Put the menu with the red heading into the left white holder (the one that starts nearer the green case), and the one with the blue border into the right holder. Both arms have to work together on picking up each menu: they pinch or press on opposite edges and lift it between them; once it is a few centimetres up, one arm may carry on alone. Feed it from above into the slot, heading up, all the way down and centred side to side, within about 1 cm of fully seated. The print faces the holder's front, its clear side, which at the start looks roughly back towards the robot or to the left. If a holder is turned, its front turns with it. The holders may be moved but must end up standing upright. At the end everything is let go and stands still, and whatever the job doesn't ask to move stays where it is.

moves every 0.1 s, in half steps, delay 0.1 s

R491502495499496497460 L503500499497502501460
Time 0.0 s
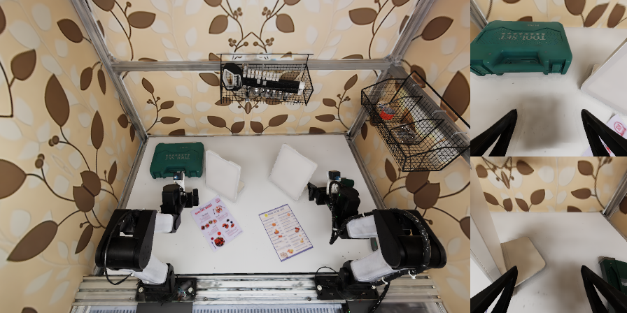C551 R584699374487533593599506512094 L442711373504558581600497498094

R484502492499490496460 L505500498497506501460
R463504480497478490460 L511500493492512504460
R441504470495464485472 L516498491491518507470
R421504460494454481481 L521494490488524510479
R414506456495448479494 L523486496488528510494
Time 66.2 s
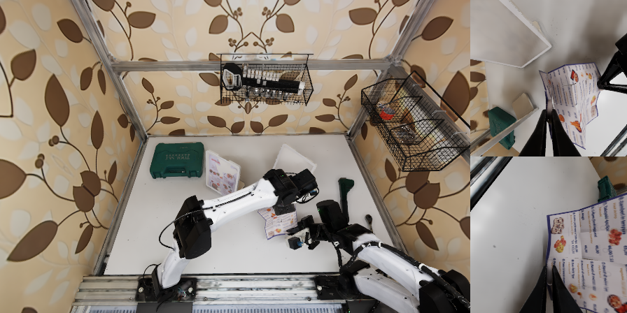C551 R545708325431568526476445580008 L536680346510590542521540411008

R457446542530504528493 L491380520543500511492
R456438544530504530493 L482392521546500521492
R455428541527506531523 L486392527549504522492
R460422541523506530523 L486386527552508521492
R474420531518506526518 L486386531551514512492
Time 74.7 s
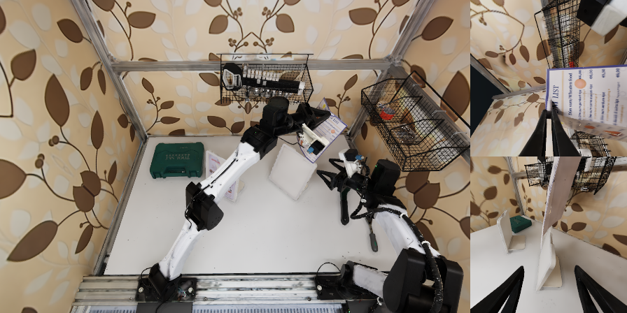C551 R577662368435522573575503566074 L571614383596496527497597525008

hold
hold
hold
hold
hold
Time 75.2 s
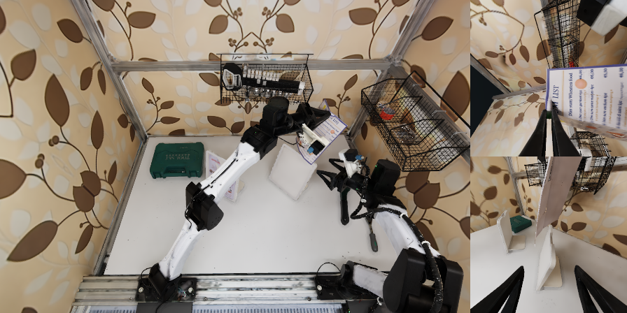C551 R577662368435522573575503566074 L571614383596496527497597525008

hold
hold
hold
hold
hold
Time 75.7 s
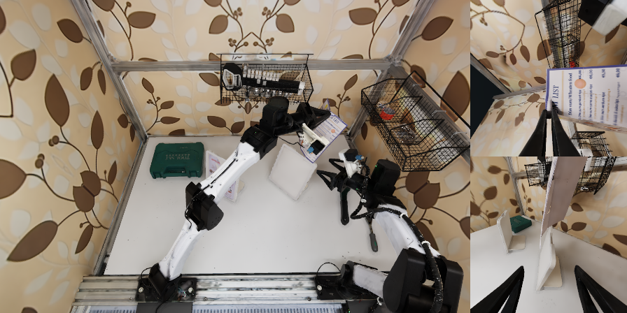C551 R577662368435522573575503566074 L571613383596495527497597525008

L501504503
L501504503
L501504503
L501506503
L501508503
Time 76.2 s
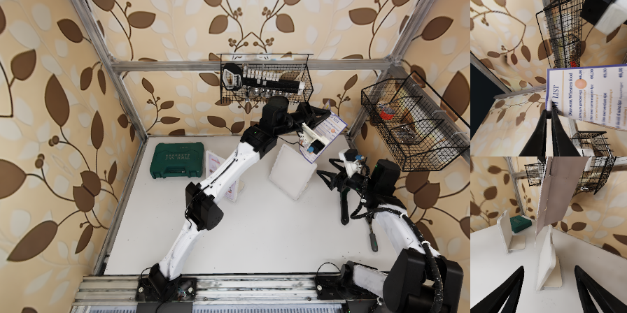C551 R577662368435522573575503566074 L570612383596495527498597526008

L503510503
L504510501
L503510503
L503510503
L503510503
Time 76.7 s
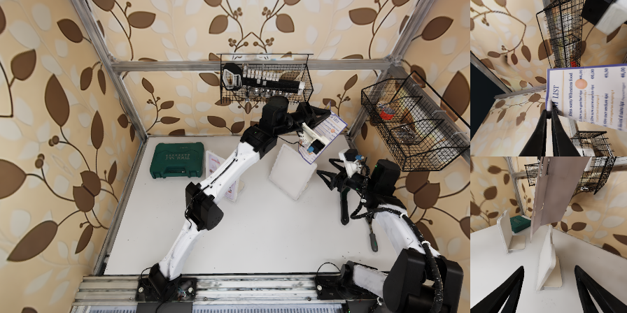C551 R577662368435522573575503566074 L570612383596495527498597526008

L504510501
L503510503
L501508503
L501508503
L504508501
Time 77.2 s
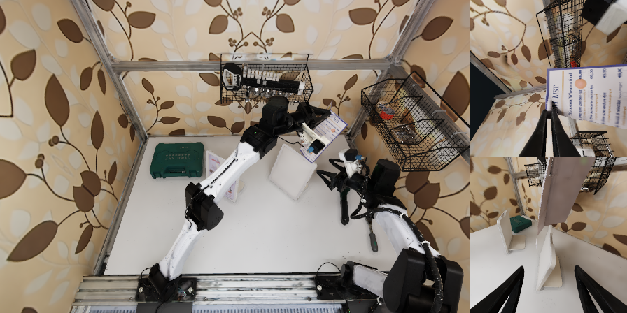C551 R577662368435522573575503566074 L570612383596495527498597526008

L502508501
L501508503
L501508503
L502506501
L502506501
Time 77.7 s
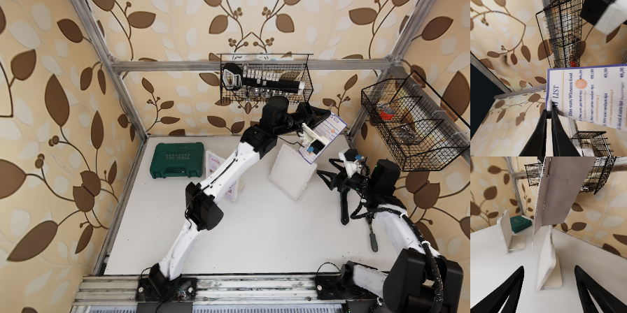C551 R577662368435522573575503566074 L570612383596495527498597526008

L502506501
hold
hold
L498496499
L498494499
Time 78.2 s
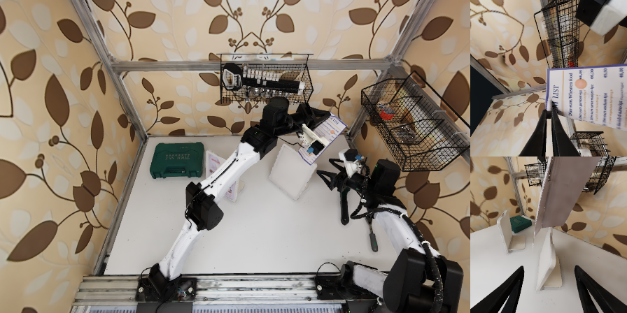C551 R577662368435522573575503566074 L571614383596496527497597525008

L498494499
L499490497
L499492497
L499492497
L498492499
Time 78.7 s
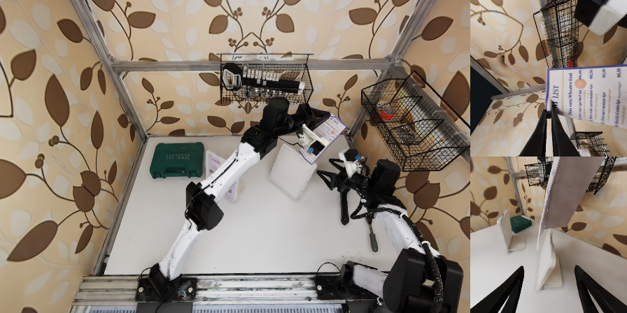C551 R577662368435522573575503566074 L571614384596496527497597525007

L498492499
L499492497
L499492497
L499494497
L498494499
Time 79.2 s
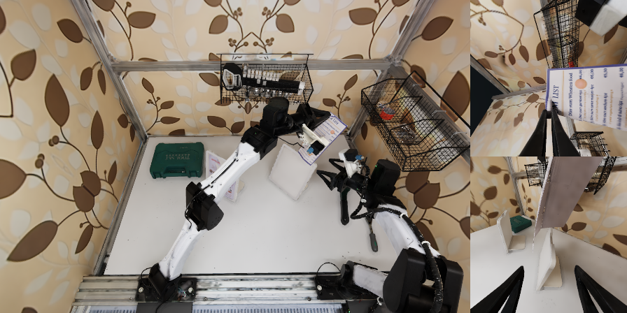C551 R577662368435522573575503566074 L571614384596496527497597525007

L498494499
L498496499
hold
hold
L502504501
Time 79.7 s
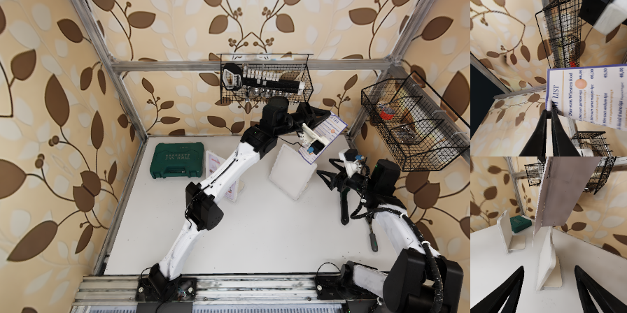C551 R577662368435522573575503566074 L571613383596495527498597526007

L502504501
hold
hold
hold
L500504500
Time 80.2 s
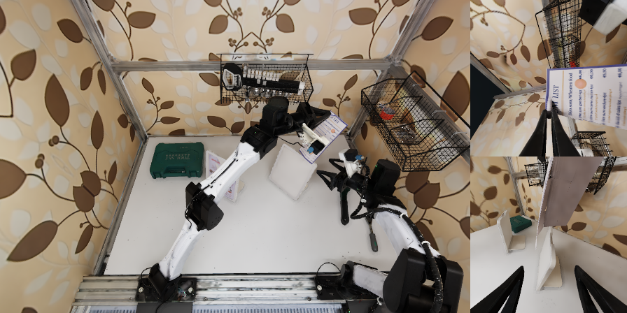C551 R577662368435522573575503566074 L571613383596495527498597526007

hold
hold
hold
hold
hold
